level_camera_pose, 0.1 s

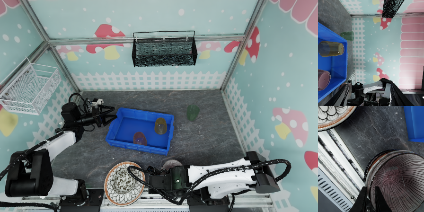R 37 773 178, -11 95 29, 48 -20 85, 13. L -236 619 460, 94 5 33, 6 -100 -2, 62. Camera 880, -1 77 63, 100 1 0
R509693294489595529548480585013 L441655365594505533506400498062

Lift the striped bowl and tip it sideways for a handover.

R509693294489595528547480586008
